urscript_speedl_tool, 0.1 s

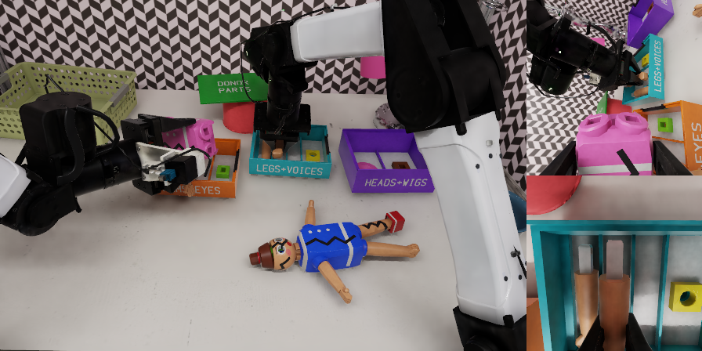R 47 438 604, 0 96 27, 100 1 -4, 18. L -102 342 473, 73 16 66, 10 93 -34, 60. Camera 480, 2 65 76, 100 -3 0

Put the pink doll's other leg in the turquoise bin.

speedl(in_tool([0.000, 0.000, 0.000, 0.00, 0.00, 0.00]), a=5) # right
rq_move(255) # right
speedl(in_tool([0.000, 0.000, 0.000, 0.00, 0.00, 0.00]), a=5) # left
rq_move(202) # left
